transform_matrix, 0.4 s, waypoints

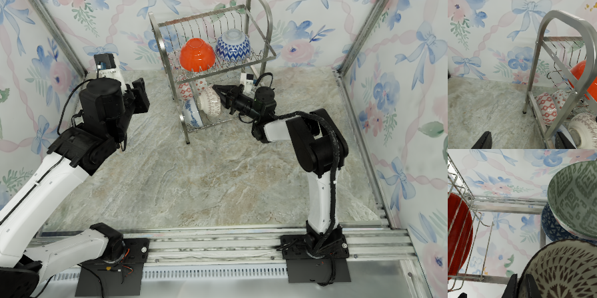R 486 -10 184, 56 83 6, 8 2 -100, 8. L 357 205 348, 96 1 -27, 5 -99 12, 53. Camera -105 -19 836, 48 -2 -88, -2 -100 1
right matrix: 0.824 0.076 0.561 0.486 -0.564 0.020 0.826 -0.010 0.051 -0.997 0.059 0.184; gripper: 0.008
left matrix: 0.269 0.046 0.962 0.357 0.125 -0.992 0.013 0.205 0.955 0.117 -0.272 0.348; gripper: 0.053

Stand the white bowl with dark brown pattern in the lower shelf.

right matrix: 0.825 0.051 0.563 0.486 -0.565 0.016 0.825 -0.007 0.033 -0.999 0.042 0.174; gripper: 0.000
left matrix: 0.268 0.047 0.962 0.357 0.125 -0.992 0.014 0.206 0.955 0.116 -0.271 0.349; gripper: 0.054
